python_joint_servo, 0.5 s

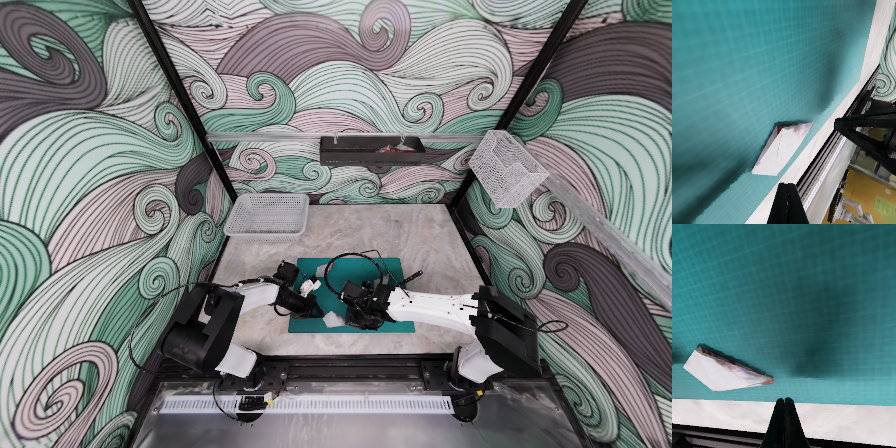R joints 62 98 57 -36 -3 75, 149 -6 40, 6 22 -97, -22 -95 -23, 0. L joints -18 90 32 -26 51 -10, 169 110 41, -18 -76 -63, -12 -62 78, 0. Camera -58 59 800, 65 0 -76, 0 -100 0
right.servo_j([1.081, 1.718, 0.995, -0.635, -0.056, 1.316])
right.gripper.move(0.000)
left.servo_j([-0.311, 1.572, 0.565, -0.453, 0.891, -0.174])
left.gripper.move(0.000)

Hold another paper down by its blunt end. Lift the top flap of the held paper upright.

right.servo_j([1.083, 1.717, 1.001, -0.639, -0.074, 1.315])
